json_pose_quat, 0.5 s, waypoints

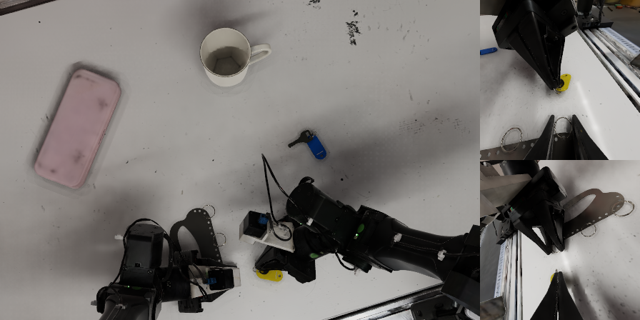R 173 18 32, -13 78 -62, 81 -28 -52, 2. L 170 79 13, -16 -83 -53, -98 19 -1, 25. Camera 189 55 1197, 14 -4 -99, -29 -96 0
{"right": {"position": [0.173, 0.018, 0.032], "rotation": [0.411, -0.785, -0.438, -0.150], "gripper": 0.002}, "left": {"position": [0.170, 0.079, 0.013], "rotation": [0.373, 0.554, -0.677, 0.310], "gripper": 0.025}}

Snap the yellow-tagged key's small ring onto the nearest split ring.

{"right": {"position": [0.174, 0.024, 0.031], "rotation": [0.417, -0.782, -0.437, -0.153], "gripper": 0.000}, "left": {"position": [0.166, 0.082, 0.007], "rotation": [0.369, 0.565, -0.676, 0.296], "gripper": 0.000}}
